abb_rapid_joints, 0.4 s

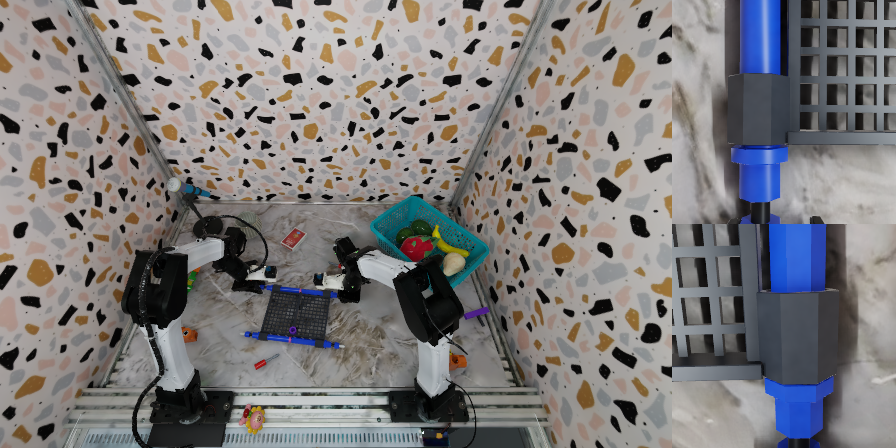R joints 30 112 71 -42 -10 -51, 308 -92 20, 3 21 -98, 99 -14 0, 30. L joints -7 116 74 -49 27 89, 339 187 20, -7 -45 -89, -99 10 3, 30. Camera -114 -55 889, 64 -1 -76, 0 -100 1
T_ROB_R: MoveAbsJ [30.1,111.9,71.1,-41.9,-9.7,-51.2], vmax, fine, tool0;
T_ROB_R: g_MoveTo 30.4;
T_ROB_L: MoveAbsJ [-6.8,116.1,73.5,-49.1,26.8,88.7], vmax, fine, tool0;
T_ROB_L: g_MoveTo 29.8;

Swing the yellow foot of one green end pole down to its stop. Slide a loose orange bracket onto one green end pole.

T_ROB_R: MoveAbsJ [22.5,100.0,71.8,-51.6,-10.3,-49.1], vmax, fine, tool0;
T_ROB_R: g_MoveTo 31.1;
T_ROB_L: MoveAbsJ [0.6,104.2,74.0,-59.2,24.9,81.9], vmax, fine, tool0;
T_ROB_L: g_MoveTo 52.1;
